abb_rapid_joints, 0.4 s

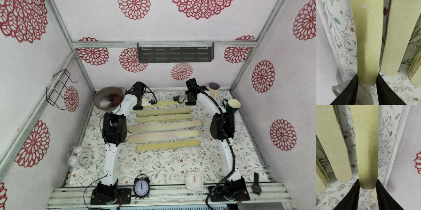R joints 14 144 134 -54 4 -79, 580 -166 80, 48 4 -88, 88 4 48, 35. L joints -13 137 120 -48 -9 75, 554 189 70, 45 4 -89, -89 -3 -45, 35. Camera -119 70 892, 63 -2 -77, -3 -100 0
T_ROB_R: MoveAbsJ [13.8,143.8,133.7,-53.7,4.0,-79.0], vmax, fine, tool0;
T_ROB_R: g_MoveTo 34.9;
T_ROB_L: MoveAbsJ [-13.4,136.7,119.7,-47.8,-9.2,74.8], vmax, fine, tool0;
T_ROB_L: g_MoveTo 34.8;

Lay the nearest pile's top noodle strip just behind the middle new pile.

T_ROB_R: MoveAbsJ [13.3,151.6,137.8,-50.4,4.8,-80.1], vmax, fine, tool0;
T_ROB_R: g_MoveTo 24.5;
T_ROB_L: MoveAbsJ [-12.4,144.2,123.9,-43.2,-8.0,75.8], vmax, fine, tool0;
T_ROB_L: g_MoveTo 24.2;
